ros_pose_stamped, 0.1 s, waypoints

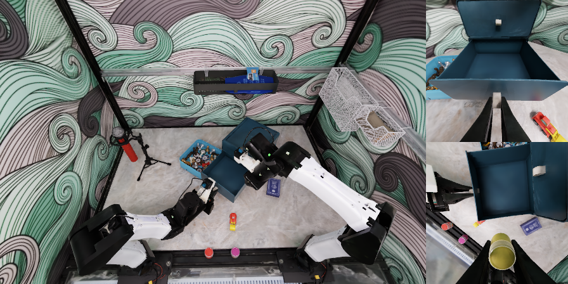R 231 -103 231, 26 22 -94, 67 -74 1, 33. L 249 36 113, 72 -61 -33, -65 -76 0, 13. Camera -130 38 871, 65 0 -76, -2 -100 -1
right_pose: {position: {x: 0.2310, y: -0.1026, z: 0.2311}, orientation: {x: -0.919, y: -0.356, z: -0.162, w: 0.056}}
right_gripper: {position: 0.0331}
left_pose: {position: {x: 0.2489, y: 0.0359, z: 0.1131}, orientation: {x: 0.766, y: -0.280, z: 0.543, w: 0.199}}
left_gripper: {position: 0.0129}

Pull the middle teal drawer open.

right_pose: {position: {x: 0.2307, y: -0.1028, z: 0.2318}, orientation: {x: -0.918, y: -0.358, z: -0.159, w: 0.058}}
right_gripper: {position: 0.0000}
left_pose: {position: {x: 0.2468, y: 0.0373, z: 0.1131}, orientation: {x: 0.769, y: -0.283, z: 0.539, w: 0.198}}
left_gripper: {position: 0.0000}
